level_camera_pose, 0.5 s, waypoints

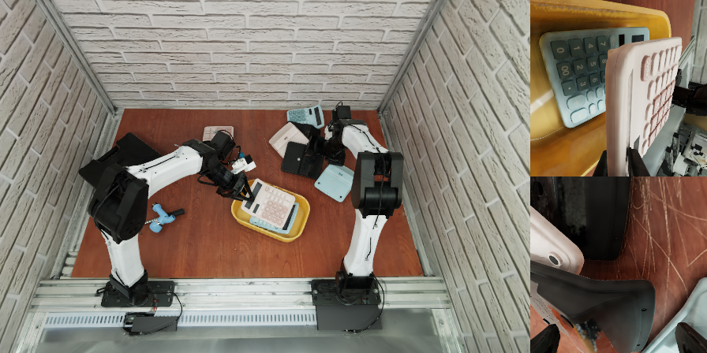R 211 849 580, -25 94 24, 94 29 -18, 92. L -36 792 381, 68 66 -30, 61 -75 -26, 14. Camera 911, 2 86 50, 100 -2 0
R553712395475594524594529482092 L491698345568566470561425474014

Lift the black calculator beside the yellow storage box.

R550715400475591534594531487093 L491710347562574474568432470000
